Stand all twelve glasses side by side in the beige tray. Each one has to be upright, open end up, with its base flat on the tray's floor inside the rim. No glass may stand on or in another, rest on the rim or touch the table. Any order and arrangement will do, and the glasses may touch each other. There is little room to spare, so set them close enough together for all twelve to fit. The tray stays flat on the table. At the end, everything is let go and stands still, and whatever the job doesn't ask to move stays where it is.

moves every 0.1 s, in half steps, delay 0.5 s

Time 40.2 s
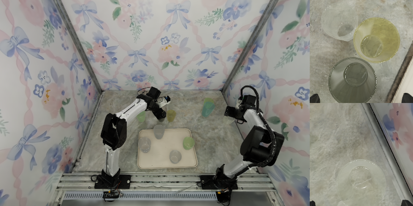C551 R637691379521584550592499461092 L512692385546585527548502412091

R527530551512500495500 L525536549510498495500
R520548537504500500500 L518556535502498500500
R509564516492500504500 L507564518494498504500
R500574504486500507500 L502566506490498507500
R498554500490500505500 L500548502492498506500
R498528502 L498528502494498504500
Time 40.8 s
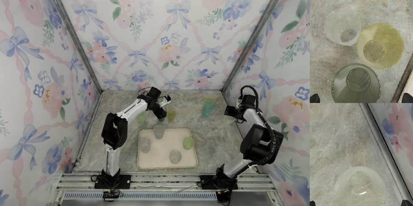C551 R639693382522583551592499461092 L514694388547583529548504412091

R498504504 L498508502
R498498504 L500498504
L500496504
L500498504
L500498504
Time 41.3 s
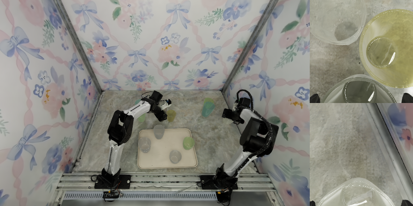C551 R641706384519587545592500460092 L515707389545586525548500412091

R496502498
R498504496
R498506494498500502473 L498502500500498502475
R498506494498500502473 L496504498498498502475
R496480494500498500460 L496486498500500502460
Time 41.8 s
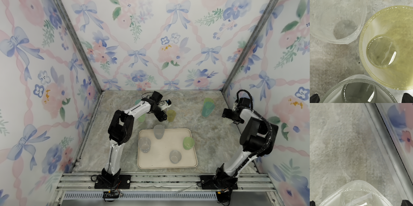C551 R641706385520587546592500460092 L515707390545586525548500412091

R496456494502498500460 L498468498500500500460
R488422493502496498460 L498426498502500500460
R480390493506494498460 L498390498506500498460
R462384496508488496490 L498376496
R444398493510482497490 L495376488
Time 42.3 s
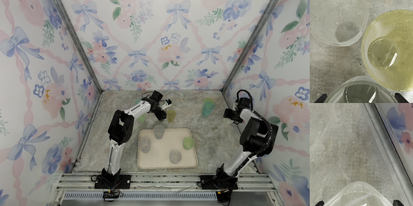C551 R641706385520586546592500460073 L515707390545586525548501412073

R441432491506482498490 L493396482500500500490
R433462484502478500490 L492400472
R427480478500476502490 L490402465
R435488478498478502490 L490424467
R429486480500476502490 L491426452500502500490
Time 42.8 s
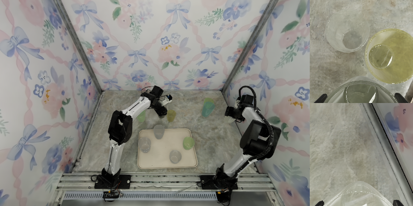C551 R638696383520586547592500462073 L516695392545586526549502413072

R425486482502474502490 L492430436
R435488484502478502490 L494434438502502498490
R429486484504476502490 L494430428506502496490
R423486482506474502490 L489440420508500496490
R409488477506470502490 L489456413506500496490
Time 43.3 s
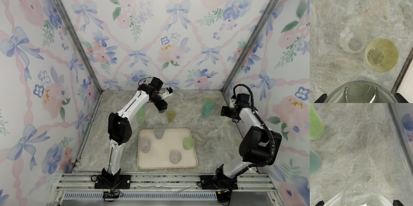C551 R627691381515586549596499472073 L515679391545585527549502413072

R403486482506466502490 L495462416508500496490
R405484486508468502490 L499468422510500493490
R409486483508468502490 L500474424512500491490
R409488481506470502490 L500482424512500491490
R409486481506470502490 L500484426512500491490
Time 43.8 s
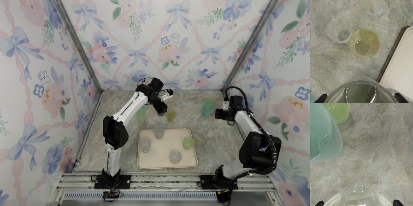C551 R614692376508586550599499484073 L513673379543587524548500412072

R409486483508470502490 L502484428511498489490
R411488479506472502490 L500488428511498489490
R415490481506474502490 L500490428509498489490
R417488483506474502490 L500492428509498489490
R419490483506476502490 L500494430509498489490
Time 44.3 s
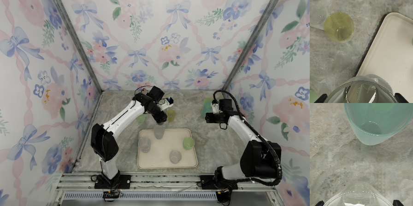C551 R595693372498586551600500504073 L512673361543587523547500412072

R419488481508478500490 L500496428507498490490
R419490483508478500490 L498498430507498490490
R419490483506478500490 L498502430507496490490
R421494485506478500490 L498508432508496492490
R419498485504478500490 L498510432508496492490
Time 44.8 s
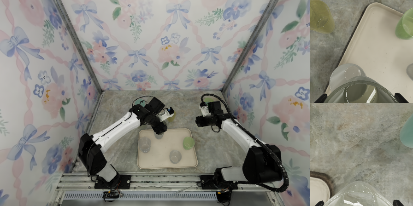C551 R577693367488586550597500523073 L512675345545586523546501411072

R417502485502478500490 L500516436505496490490
R415508485500478500490 L498522438505496490490
R415510487500478500490 L499528444505494490490
R411504491502478500490 L501534448505494490490
R410496495504478502490 L504542458505494490490
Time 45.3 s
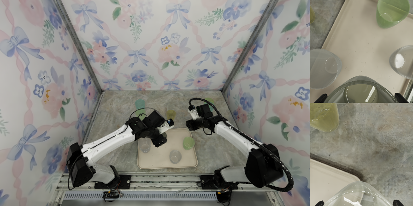C551 R560694362480586548591499541073 L511678329546586523544501410072

R408488497506478504490 L506548466505494488490
R432480508508486506490 L507530484505494488490
R444484509508490506490 L508528496507494488490
R453492511506492506490 L512524503507494488490
R450496509506490506490 L510532499507496490490
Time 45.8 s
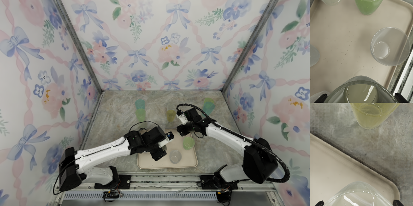C551 R544699356474588540583499556073 L511686315547586522542500409072

R456492509506492506490 L508526500506498492490
R467492514506494506490 L508522502504498492490
R475492516506498506490 L506522504504498494490
R481498515504498506490 L504526502
R483500513504498506490 L502526502
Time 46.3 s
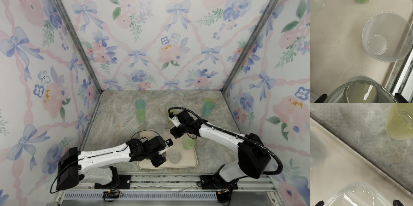C551 R533701353470588538577499564073 L511696311547585523544500410072

R487502511 L502522502502500498490
R488508507 L502520502
R492514504 L502520502
R494514502 L500520500
R494510502 L500514500
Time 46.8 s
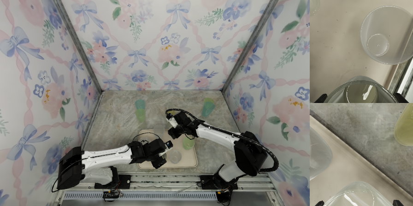C551 R530702354468587538575499566073 L511701311548585523545499411072

R492506502 L500508500
R492504502 L500504500
R494504502 L498506498
R496504500 L498506498
R496502500 L498504500
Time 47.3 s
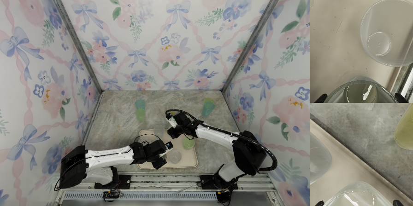C551 R529703355467586539575499566073 L512704311547585523545499411072

R496500498
L502494502
L500494500
L500494500
L498496500
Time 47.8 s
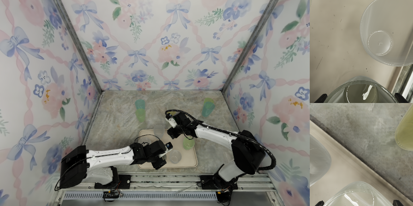C551 R529704355467586539575499566073 L511705311547585523545499411072

hold
hold
hold
hold
R502510498496500498490 L496512498496500506490
